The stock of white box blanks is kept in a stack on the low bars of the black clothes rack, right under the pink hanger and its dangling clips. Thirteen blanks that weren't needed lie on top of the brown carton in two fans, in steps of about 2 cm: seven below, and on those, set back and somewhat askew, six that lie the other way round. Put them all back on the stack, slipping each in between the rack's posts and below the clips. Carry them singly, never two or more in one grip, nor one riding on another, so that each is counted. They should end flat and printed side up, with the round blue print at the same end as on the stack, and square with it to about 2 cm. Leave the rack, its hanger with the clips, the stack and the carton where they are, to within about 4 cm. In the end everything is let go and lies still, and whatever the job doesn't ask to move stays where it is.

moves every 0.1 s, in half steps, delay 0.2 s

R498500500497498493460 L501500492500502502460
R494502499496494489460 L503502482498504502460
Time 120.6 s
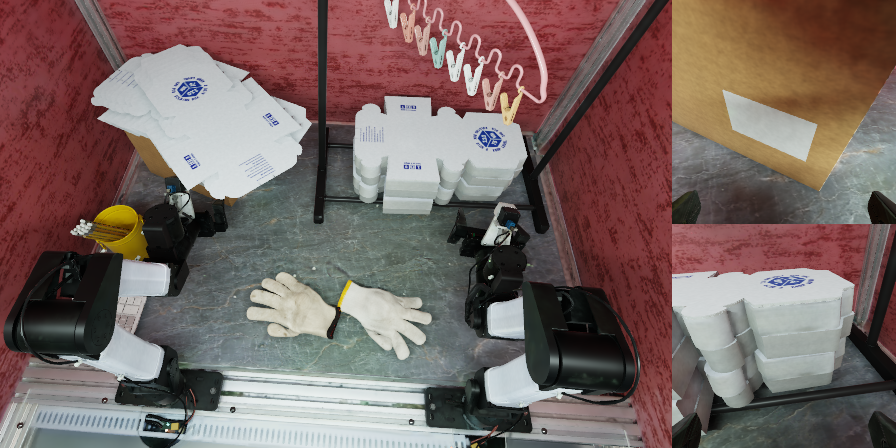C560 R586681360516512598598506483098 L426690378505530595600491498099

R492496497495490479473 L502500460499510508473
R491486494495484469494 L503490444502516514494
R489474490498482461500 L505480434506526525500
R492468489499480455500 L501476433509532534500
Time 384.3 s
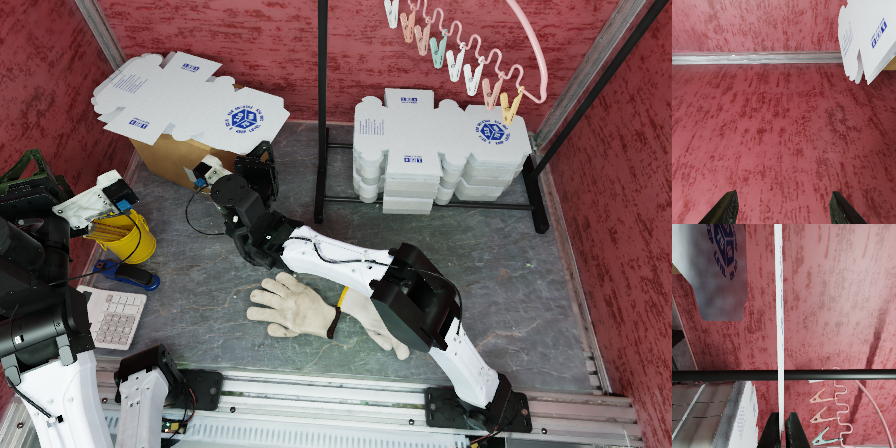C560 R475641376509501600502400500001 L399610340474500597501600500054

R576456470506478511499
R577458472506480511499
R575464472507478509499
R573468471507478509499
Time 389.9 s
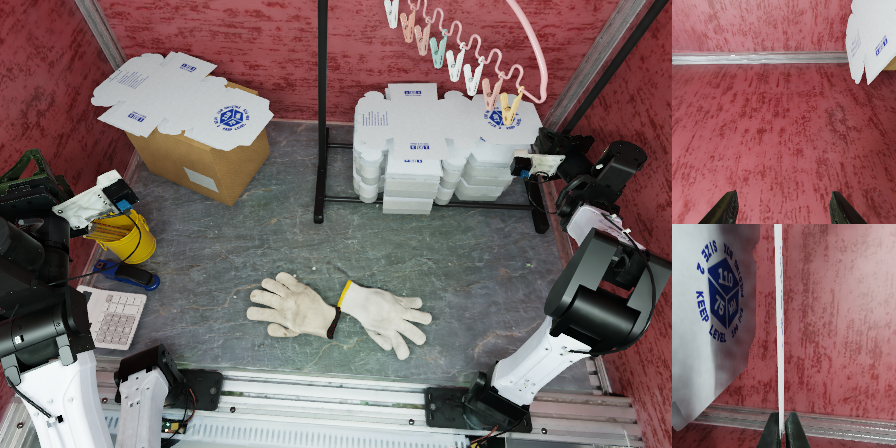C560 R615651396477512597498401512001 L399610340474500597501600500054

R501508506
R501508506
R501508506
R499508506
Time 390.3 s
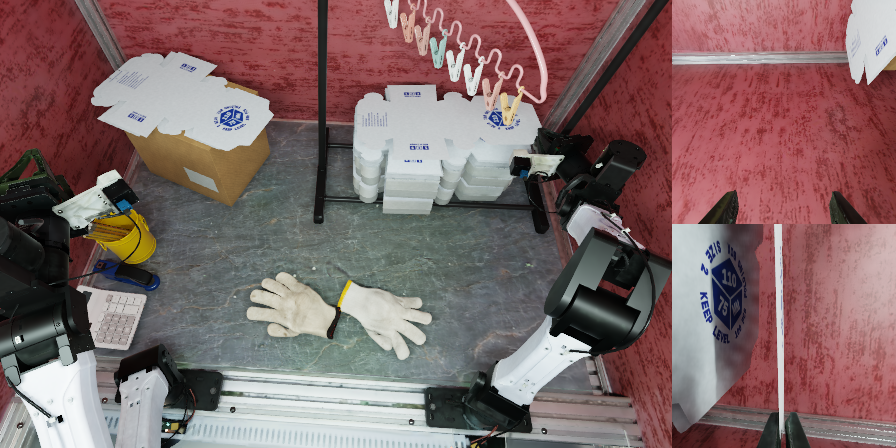C560 R615651396477513596498401513001 L399610340474500597501600500054

R497506504
R498504502
hold
hold
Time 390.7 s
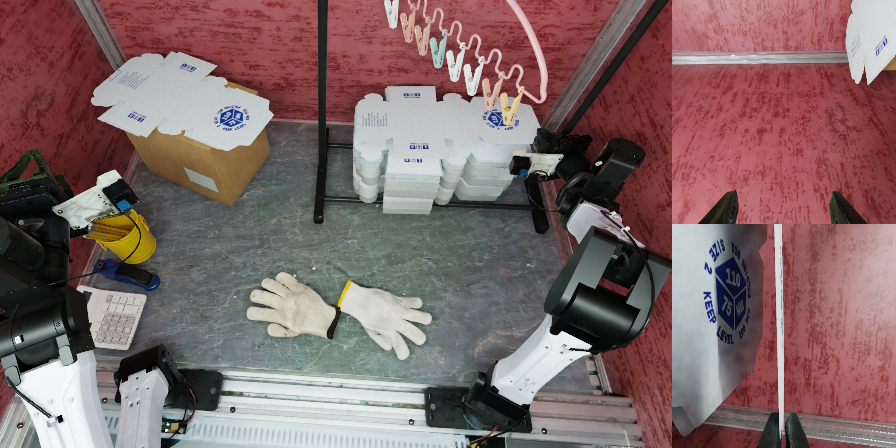C560 R615652396477515596498401515001 L399610340474500597501600500054

hold
hold
R500498500500500500540
R500498500500500500540
R500498500500500500540
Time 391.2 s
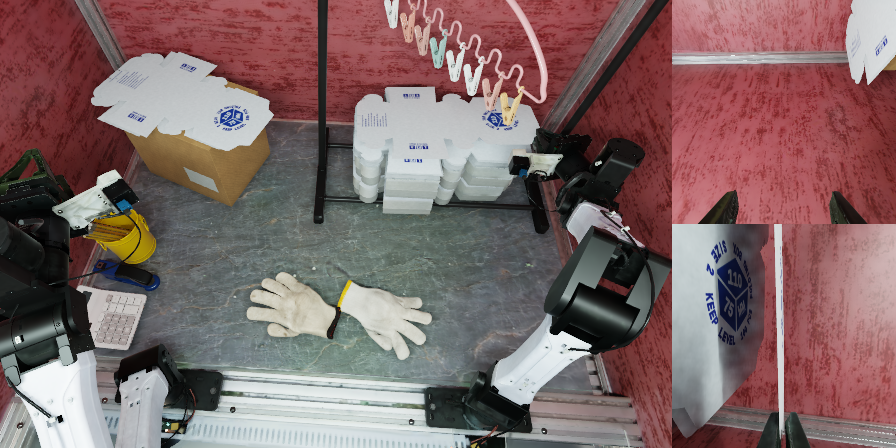C560 R615652396477515596498401515013 L399610340474500597501600500054

R500500500500500500514
R500500500500500500507
hold
hold
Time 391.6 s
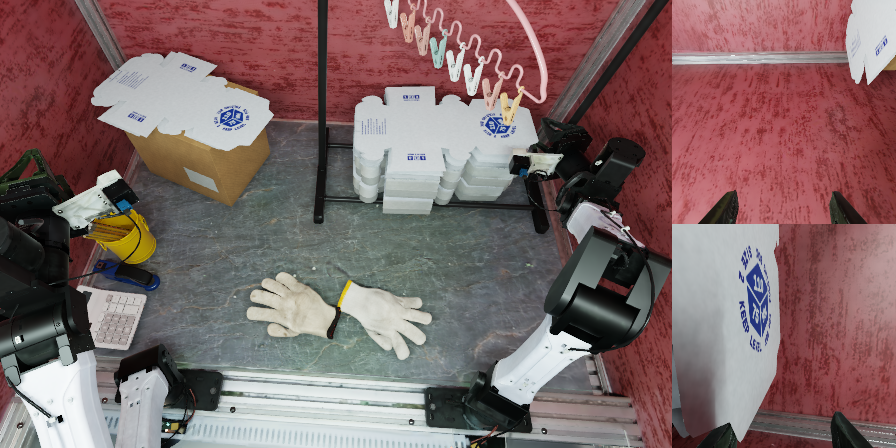C560 R615652397477515596498401515053 L399610340474500597501600500054

hold
R498516498483502505500
R496532497466502511500
R495536495454502511500
R493538493446502510500
R494532489444500505500
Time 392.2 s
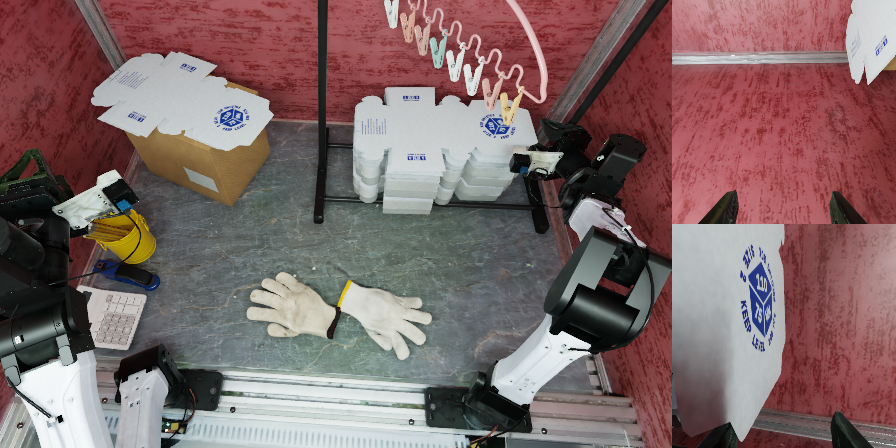C560 R616653397478524594501403525053 L399610340474500597501600500054

R492528487443500503500
R497520479457498501500
R500512474469496501500
R505506458488496502500
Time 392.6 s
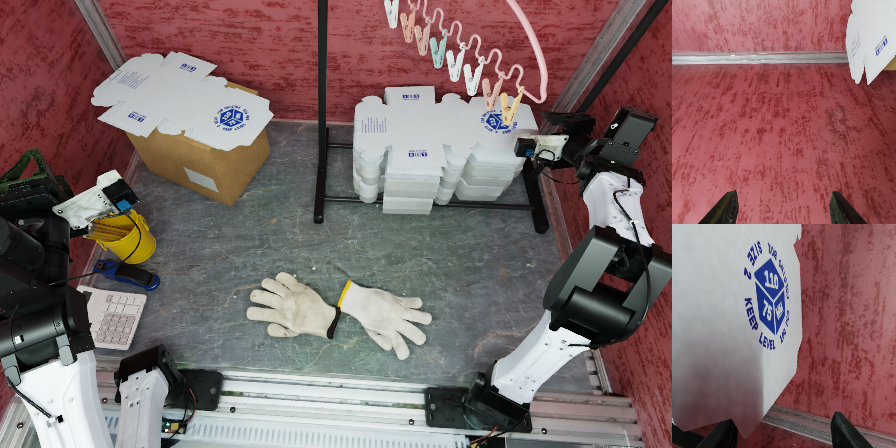C560 R616650399478542588500410543053 L399610340474500597501600500054

R510490451504496501500
R513476441514498502500
R509454433522500500500
R487430441531500497500
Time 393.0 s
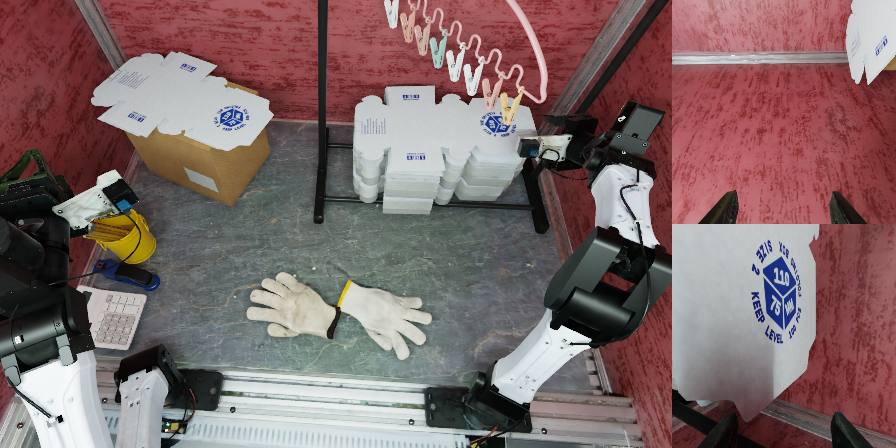C560 R618653393478547585502413549053 L399610340474500597501600500054

R470426449531502497500
R448438457529502499500
R435452461526504502500
R422468467522506502500
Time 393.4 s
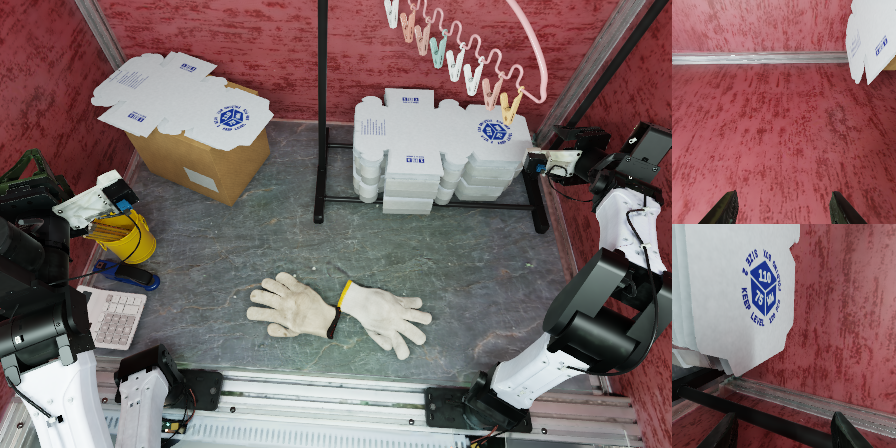C560 R616647385481538590501408539053 L399610340474500597501600500054

R417474473518508501500
R421476477518512501500
R425478478516514501500
R427482478516514503500
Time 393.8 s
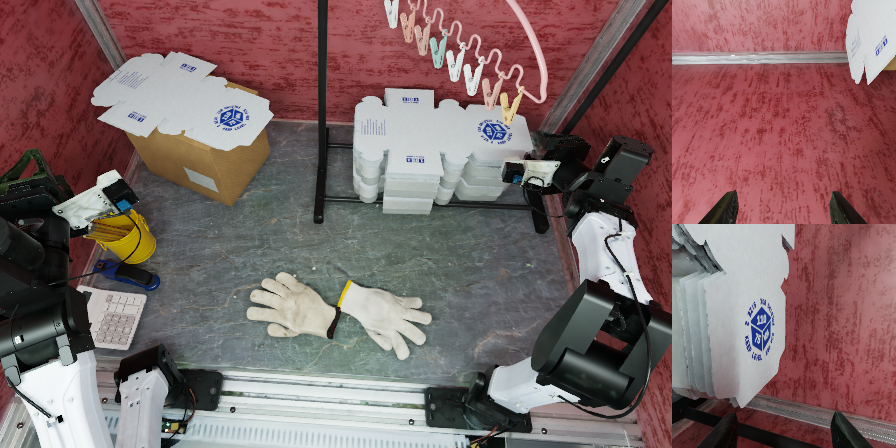C560 R602646380481533593502406534053 L399610340474500597501600500054

R426482480516516503500
R430482481514516502500
R430482483514516502500
R434480483516516503500
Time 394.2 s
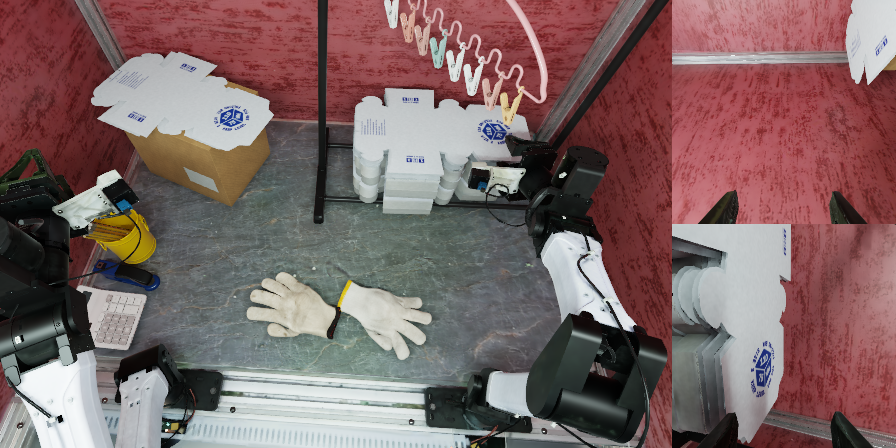C560 R586647378484530594503405530053 L399610340474500597501600500054

R438482484516516503500
R438482484516516503500
R435480486515518505500
R437478486515518505500
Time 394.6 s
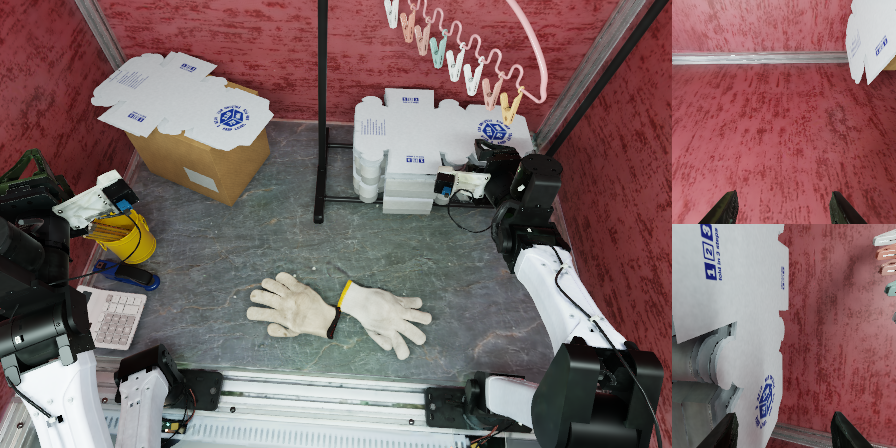C560 R572647376486527595502404527053 L399610340474500597501600500054

R437478486515518505500
R441478489517518505500
R441480489517518505500
R440484492515518506500
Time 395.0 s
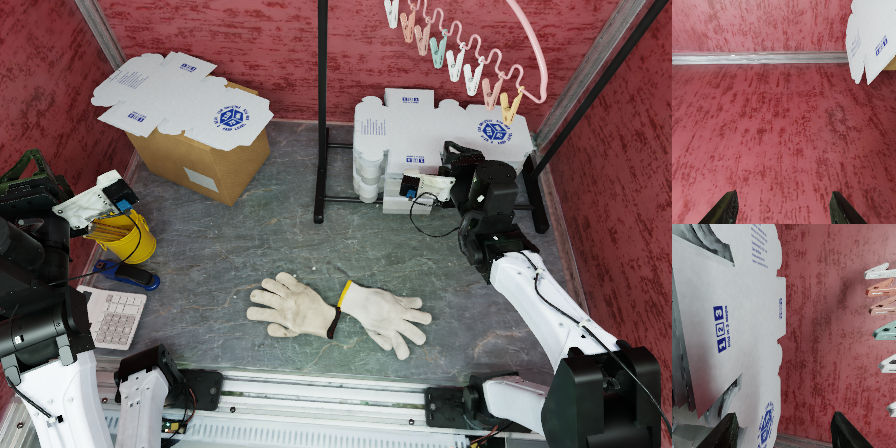C560 R557646375488524596502403524053 L399610340474500597501600500054

R440492496513516506500
R439496498513516506500
R437488500515516506500
R435478502517516509500
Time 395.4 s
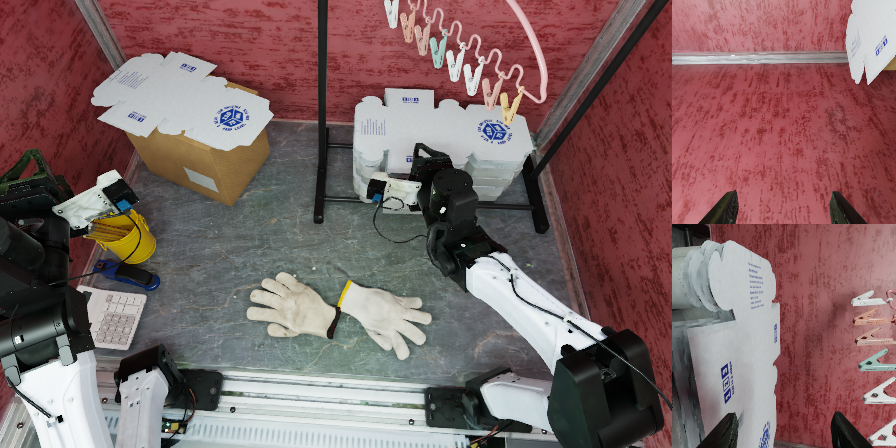C560 R543648374490521597501402521053 L399610340474500597501600500054

R434470506518516511500
R434466506518516511500
R434470506518516511500
R434476506517516511500
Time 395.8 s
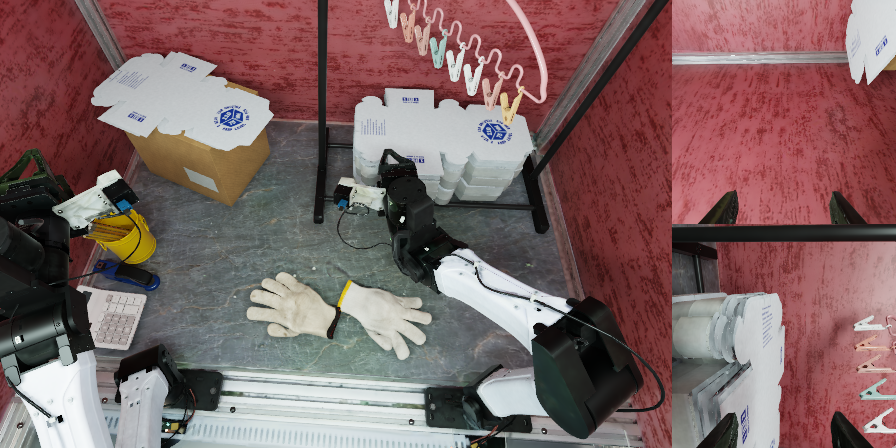C560 R528649373492518598500402518053 L399610340474500597501600500054

R434480506517516511500
R433482503515516510500
R433482503515514510500
R433484503515514510500
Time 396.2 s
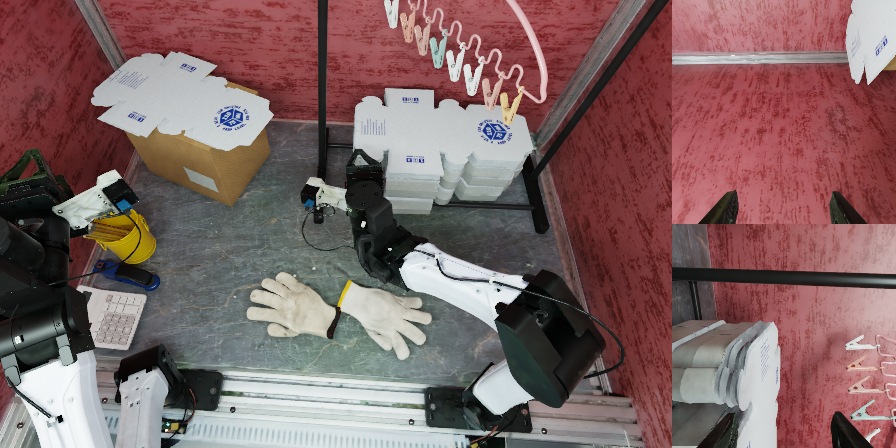C560 R514651374496515599500401515053 L399610340474500597501600500054

R433488503515514510500
R433492503513514510500
R431494503511514508500
R431494501511514508500
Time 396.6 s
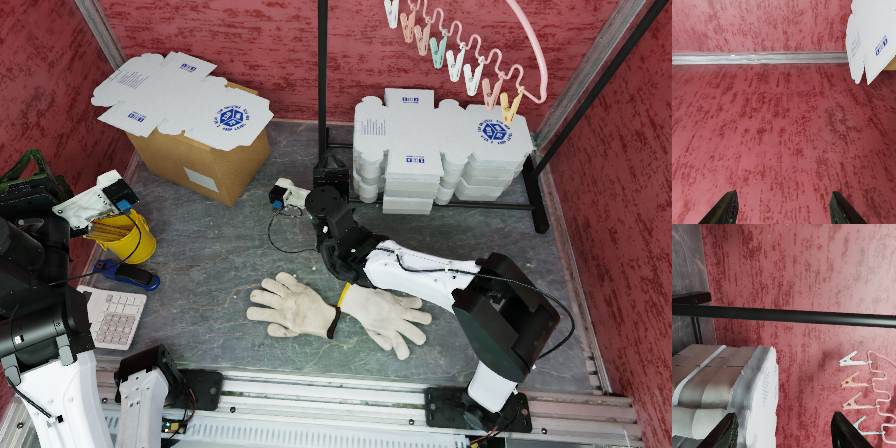C560 R500652374498511599500401511053 L399610340474500597501600500054

R431494501511514508500
R431500501511514506500
R433502501510514504500
R431504501510514504500
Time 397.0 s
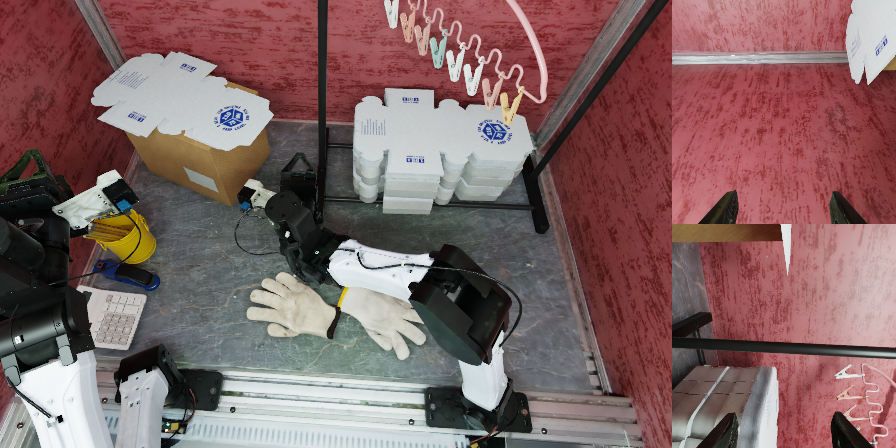C560 R485654374502507600501400507053 L399610340474500597501600500054

R431506501508514501500
R431508501506514501500
R431512501504512499500
R438516506505510497500
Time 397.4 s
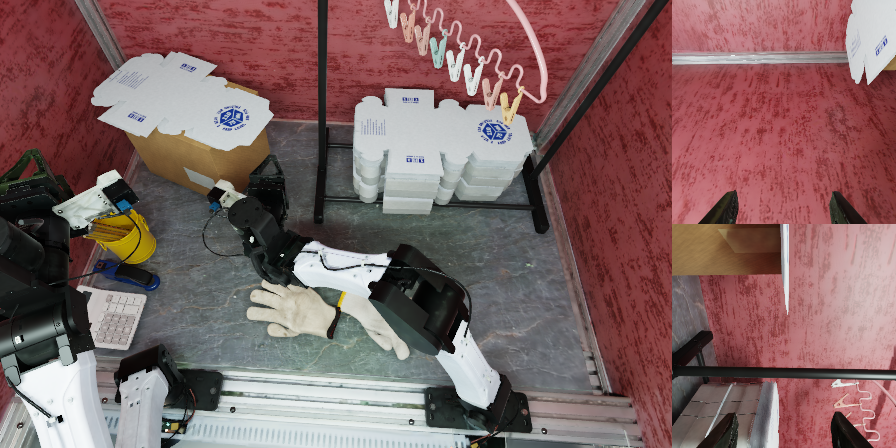C560 R471655375506503600503400503053 L399610340474500597501600500054

R444518509503508494500
R461516518501506494500
R474514526501504496500
R491508541
